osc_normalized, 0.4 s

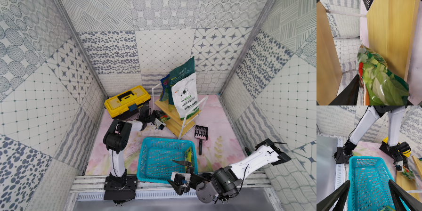R 12 2 239, 46 81 -38, 88 -34 34, 84. L 431 26 106, 45 -82 -36, -18 32 -93, 45. Camera -107 66 894, 63 -1 -78, -3 -100 -1

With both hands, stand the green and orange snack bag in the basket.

[-0.003, -0.001, -0.003, -0.001, -0.003, 0.008, -0.84, 0.013, -0.001, 0.002, 0.005, -0.001, 0.006, 0.93]
